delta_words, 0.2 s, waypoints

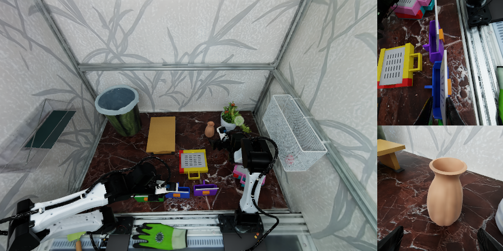R 172 833 596, -54 30 79, 82 -1 57, 91. L -85 731 233, 69 71 15, -1 22 -98, 17. Camera 893, 0 77 64, 100 0 0

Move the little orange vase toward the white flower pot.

R right 1 up 1 away 6 tipaway 2 tipleft 1 open 1 L right 0 tipaway 0 open 1
